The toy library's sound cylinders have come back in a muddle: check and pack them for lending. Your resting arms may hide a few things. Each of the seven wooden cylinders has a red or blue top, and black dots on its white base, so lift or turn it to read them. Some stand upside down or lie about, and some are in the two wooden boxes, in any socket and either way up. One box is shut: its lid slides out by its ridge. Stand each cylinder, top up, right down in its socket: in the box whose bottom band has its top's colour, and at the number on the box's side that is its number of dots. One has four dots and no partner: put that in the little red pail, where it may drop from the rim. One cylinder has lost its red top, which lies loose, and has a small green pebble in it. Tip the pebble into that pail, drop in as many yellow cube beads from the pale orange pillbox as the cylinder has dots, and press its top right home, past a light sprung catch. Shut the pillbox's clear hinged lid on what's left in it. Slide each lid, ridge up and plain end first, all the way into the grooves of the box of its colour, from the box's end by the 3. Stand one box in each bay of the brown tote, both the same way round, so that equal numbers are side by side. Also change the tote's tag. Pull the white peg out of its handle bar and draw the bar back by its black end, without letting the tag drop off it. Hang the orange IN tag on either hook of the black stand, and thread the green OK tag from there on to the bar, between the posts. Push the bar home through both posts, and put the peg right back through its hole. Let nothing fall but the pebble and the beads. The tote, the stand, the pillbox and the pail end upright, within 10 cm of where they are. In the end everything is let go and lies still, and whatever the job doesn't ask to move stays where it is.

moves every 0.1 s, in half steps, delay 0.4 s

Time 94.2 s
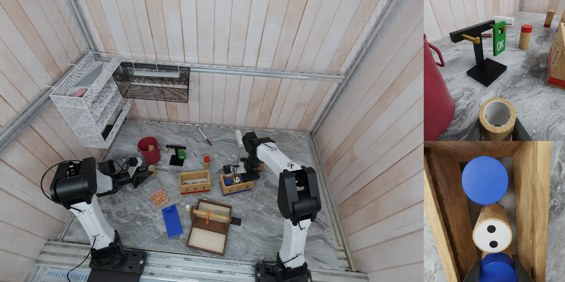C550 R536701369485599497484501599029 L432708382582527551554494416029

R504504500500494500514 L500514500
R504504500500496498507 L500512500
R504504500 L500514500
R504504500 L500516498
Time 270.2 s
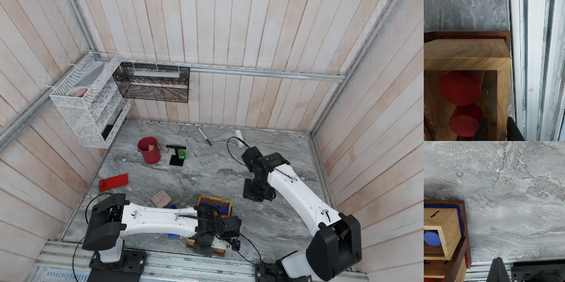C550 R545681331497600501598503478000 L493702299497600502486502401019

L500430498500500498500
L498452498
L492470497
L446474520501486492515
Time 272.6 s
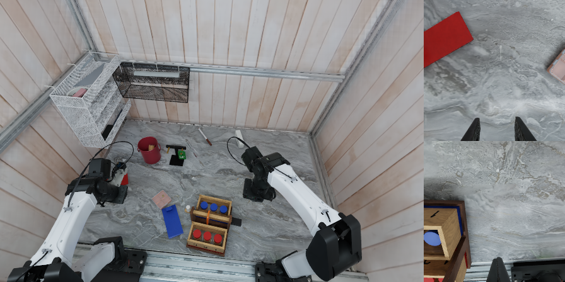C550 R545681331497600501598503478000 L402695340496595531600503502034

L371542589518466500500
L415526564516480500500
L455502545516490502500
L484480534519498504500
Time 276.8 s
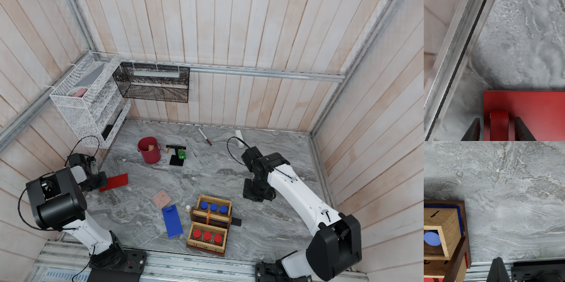C550 R545681331497600501598503478000 L369719362488594533592498539034

R412530526504506504500 L502480486496494498493
R452510522506508503500 L505462473492488497493
R484498516506508503500 L533446454490480497490
R493494513504506504500 L558434441492474501490
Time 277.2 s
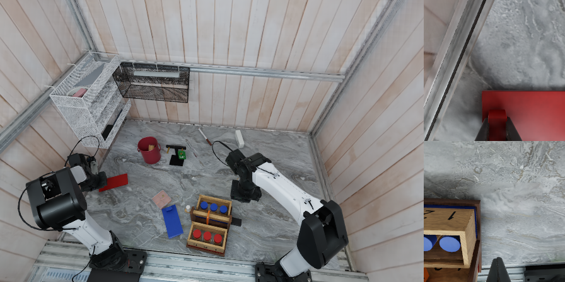C550 R530688333499600498598501482000 L370719362488594533592497539016

R495496511504504502500 L583434434494472505490
R495496511 L599448418491472505490
R495496509 L598460410491474505490
R497498506 L594464407491476509490
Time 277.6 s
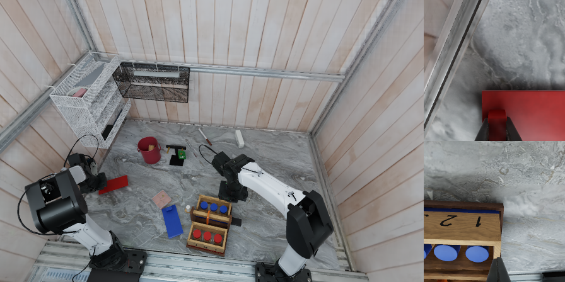C550 R525690334498600499598502481000 L374714357487595528589499545016

L588462407495482511490
L584460410500488514490
L583460418506498513490
L584460426512506515490
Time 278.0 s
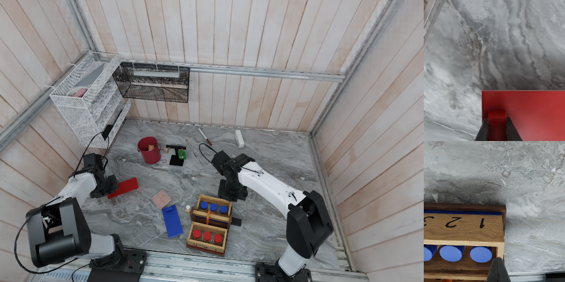C550 R524689335497600501598503479000 L393706345484596524587502550016

L590460445514516513490
L594462459515522512490
L588462458517528512490
L583456454523532507490
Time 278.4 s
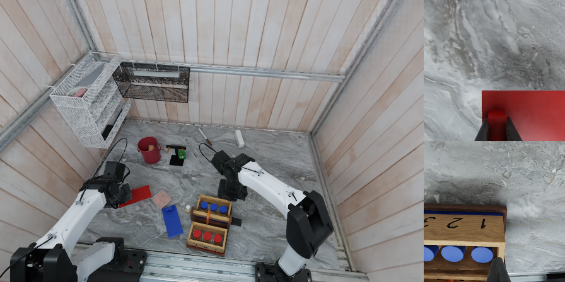C550 R524689335497600501598503479000 L411700334481594529590505543016

L576448441528544497490
L572446429531556486490
L554454440526544485490
L538468459519528490490
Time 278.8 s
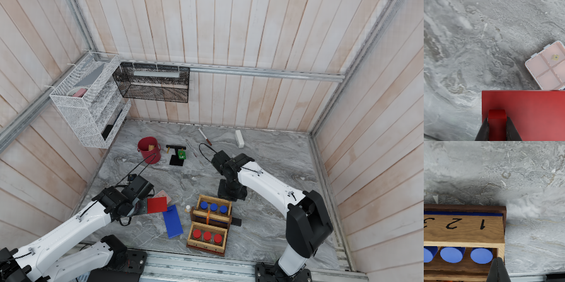C550 R524689335497600501598503479000 L429697325486592538598508517016

L523484487512504499490
L526488501510496499490
L533490508510492497490
L540488512509492493490
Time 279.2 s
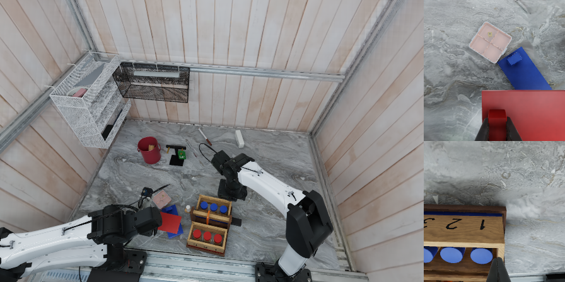C550 R524689335498600501598503479000 L441692314508588548598501483016

L548484513511494489490
L550484514511494487490
L540480514511496487490
L528478515511496489490
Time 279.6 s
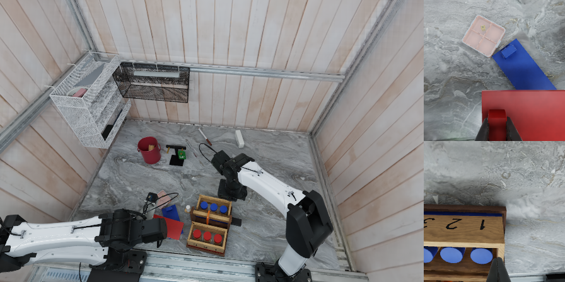C550 R524689335498600501598503479000 L444694313503588548598506483016

L520476514511498489490
L515474512509498489490
L514474513509498491490
L512476513509498491490
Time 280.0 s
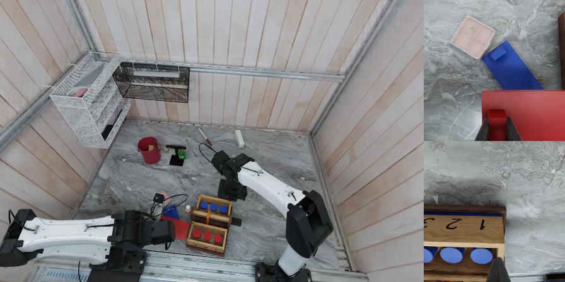C550 R524689335498600501598503479000 L449696313503588548599505484016

L509480511507498493490
L503488508506498495490
L500492504
L500496502
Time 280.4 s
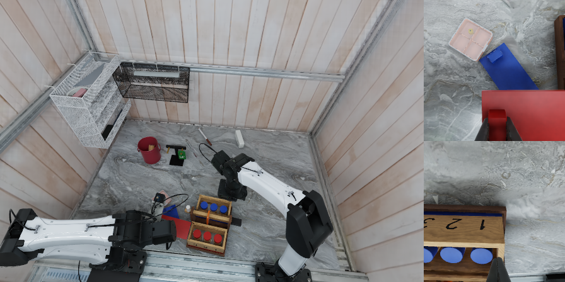C550 R524689335498600501598503479000 L450694314505587550599503484016

hold
hold
hold
hold
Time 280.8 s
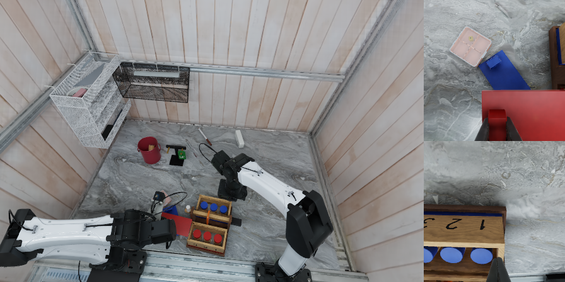C550 R524689335498600501598503479000 L451693315507585552599501485016

R503508494500502500500 L502514498
R505518487 L502528496
R506528483500504500500 L500528496
R508532481 L496528496
R505530487 L494520499
R499528494 L494518499
R499520494 L489518489499502506490
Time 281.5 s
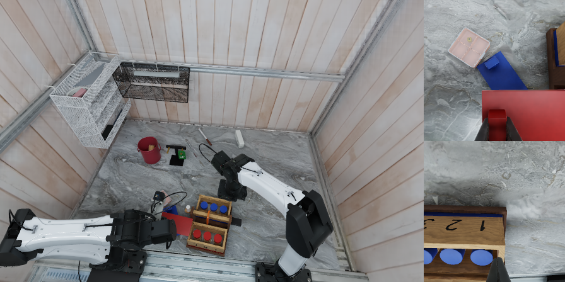C550 R524691334498600500598502479000 L452693314508585552599500485016

R499520494 L486518481499502506490
R501520492 L485514478499502506490
R501520492 L486510483
R501520492 L483510492501496506490
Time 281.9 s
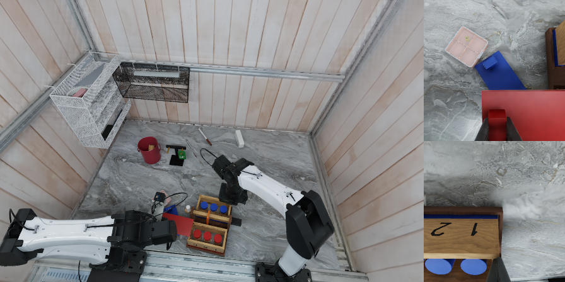C550 R525694333498600500597502478000 L452694314508585552599499485016

R501520492 L484510498501496506490
R501520492 L484510500501498508490
R501520492 L484510500501498508490
R501520492 L484514502489500511490
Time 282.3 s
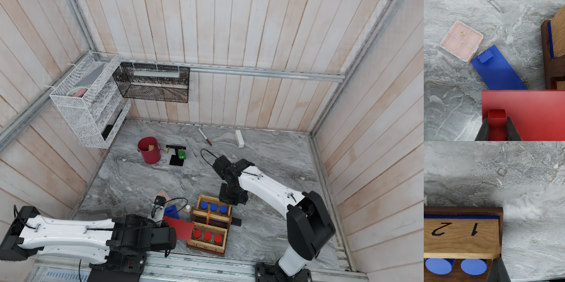C550 R525694333498600501597502478000 L453695311510585551599498483016

R501520492 L484516504479500512490
R501520492 L488514501479500510490
R501520492 L492510497485504510490
R501520492 L503510490479508506490
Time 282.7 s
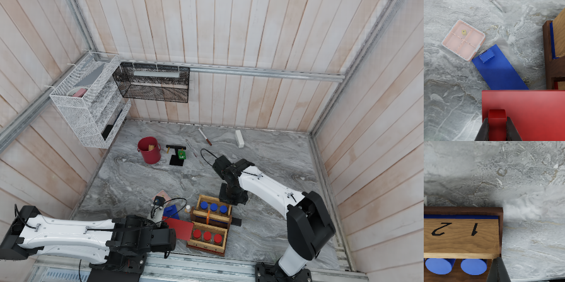C550 R525694333498600501597502478000 L452695311510585552599498485016

R501520492 L507512493470506505490
R501520492 L509510495472506503490
R501520492 L515502492480508498490
R501520492 L519498488485510494490
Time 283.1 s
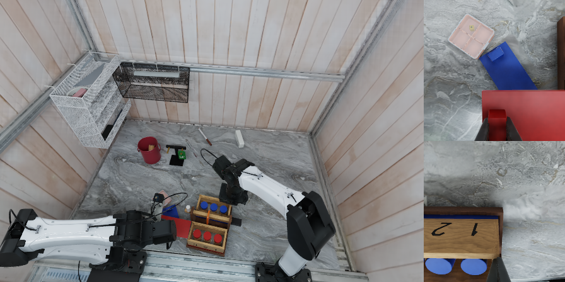C550 R525694333498600501597502478000 L449697312503589546599503487016

R501520492 L519494490489508493490
R501520492 L519494492491506493490
R501520492 L519492494493504493490
R501520492 L516494496495502493490
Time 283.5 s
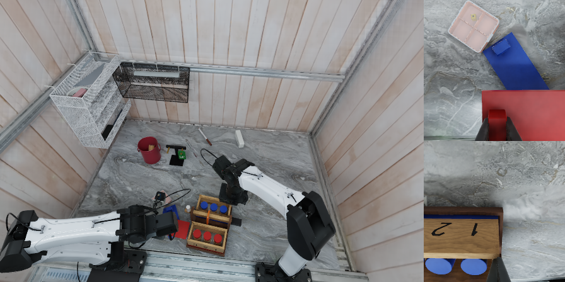C550 R525694333498600501597502478000 L448699312499592539599506487016

R501520492 L510496497
R501520492 L504500498
R501520492
R501520492
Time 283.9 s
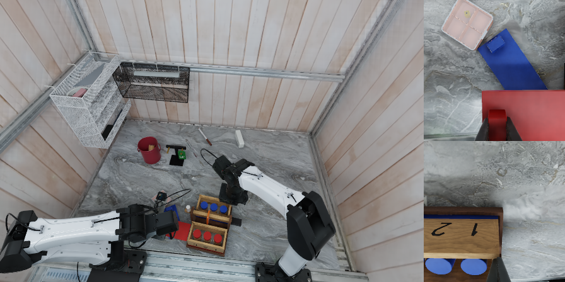C550 R525694333498600501597502478000 L450698311502593536599504485016

R501520492 L500496504
R501520492 L499492506
R501520492 L497486510
R501520492 L497484512500498500490
R501520492 L497488510
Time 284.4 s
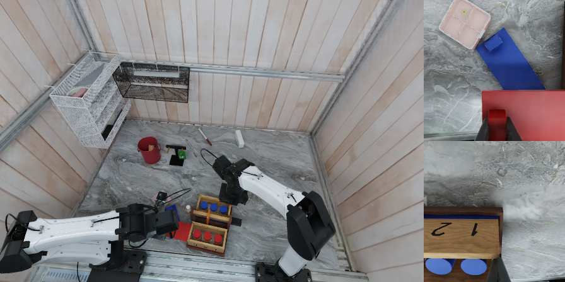C550 R525694333498600501597502478000 L450698311502594535599504485016

R501520492 L496494504
R501520492 L492500503
R501520492 L492500503
R501520492 L502500500
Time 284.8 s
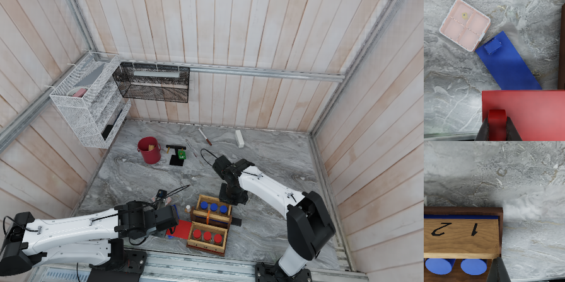C550 R525694333498600501597502478000 L451696313504594534599501486016

R501520492 L512500499
R501520492 L510500499
R501520492 L506500499
R501520492 L500508502504498498490
R499520492 L500518502
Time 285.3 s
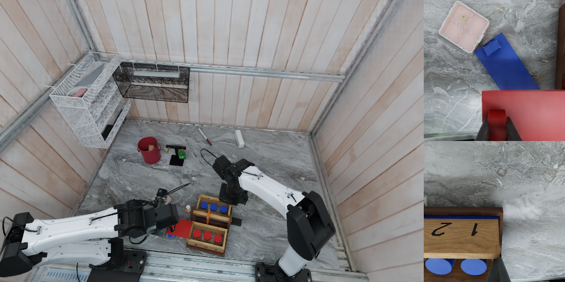C550 R525694333498600501597502477000 L451696313503594533599502486016

R501520492 L498518502
R499520492 L496516500
R501520492 L502512500
R501520492 L508510497
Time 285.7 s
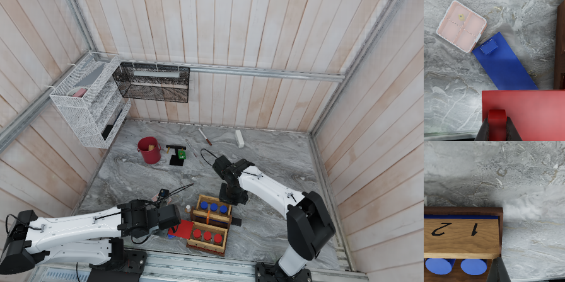C550 R525694333498600501597502477000 L452696313503594533599502485016

R501520492 L512510497
R501520492 L518508496502498498490
R501520492 L518504498
R501520492 L518502496
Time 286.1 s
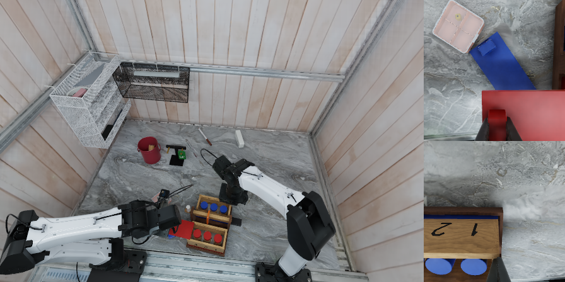C550 R525694333498600501597502477000 L452697312503594533599502485016

R499520492 L518502496
R501520492 L516502498
R501520492 L510504499
R501520492 L510504499
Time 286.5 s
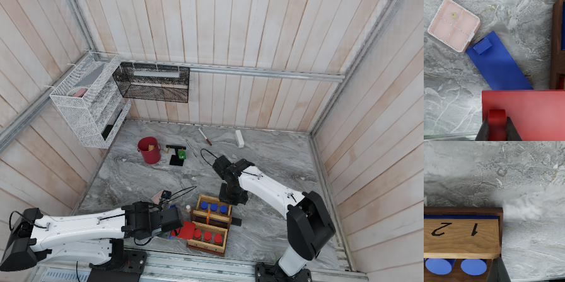C550 R525694333498600501597502477000 L454698312503594534599502485016

R501520492 L508504499
R501520492 L508504499
R501520492 L506502499
R501520492 L504502500
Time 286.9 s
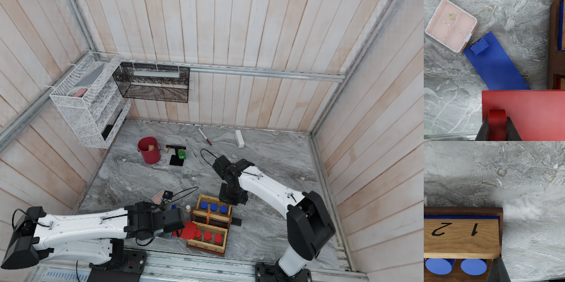C550 R525694333498600501597502477000 L455698312503594534599502485016

R501520492
R501520492
R501520492
R501520492 L496500500
